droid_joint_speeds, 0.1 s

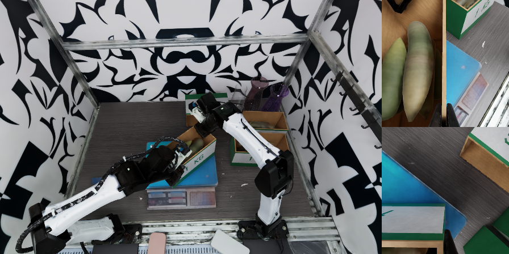R joints 31 107 107 -66 -3 -7, 378 -62 220, 33 26 -91, 63 -78 1, 4. L joints -56 68 63 -40 -4 -3, 197 26 237, 43 -55 -72, -78 -62 1, 4. Camera -117 -9 959, 57 -1 -82, -3 -100 -1

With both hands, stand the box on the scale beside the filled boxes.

[-0.01, -0.29, 0.07, -0.18, 0.22, 0.48, 1.00, 0.01, 0.05, 0.48, -0.34, 0.38, 0.39, 1.00]
